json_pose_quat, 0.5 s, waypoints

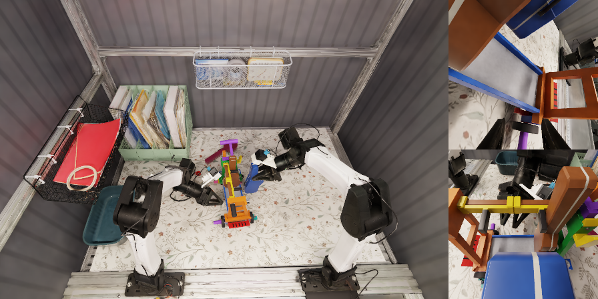R 329 -58 196, -8 84 -53, 99 11 1, 29. L 277 83 84, -20 -86 -48, -65 -25 71, 37. Camera -107 67 894, 63 -1 -78, -2 -100 0
{"right": {"position": [0.329, -0.058, 0.196], "rotation": [0.355, -0.583, -0.654, -0.327], "gripper": 0.029}, "left": {"position": [0.277, 0.083, 0.084], "rotation": [0.501, 0.783, -0.354, 0.100], "gripper": 0.037}}

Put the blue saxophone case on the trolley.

{"right": {"position": [0.316, -0.055, 0.209], "rotation": [0.380, -0.576, -0.644, -0.330], "gripper": 0.000}}
